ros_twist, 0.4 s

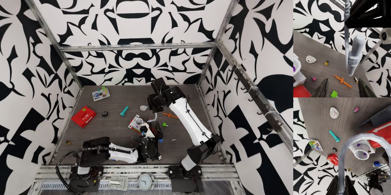R 299 -91 296, 32 43 -84, -86 -23 -44, 9. L 226 -118 211, 100 -8 2, -8 -85 53, 46. Camera -133 -87 921, 62 1 -78, 0 -100 -2

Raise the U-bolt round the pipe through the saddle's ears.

right_twist: {linear: {x: 0.000, y: 0.000, z: 0.000}, angular: {x: 0.00, y: 0.00, z: 0.00}}
right_gripper: {position: 0.000}
left_twist: {linear: {x: 0.001, y: -0.001, z: 0.000}, angular: {x: 0.00, y: 0.00, z: 0.00}}
left_gripper: {position: 0.046}
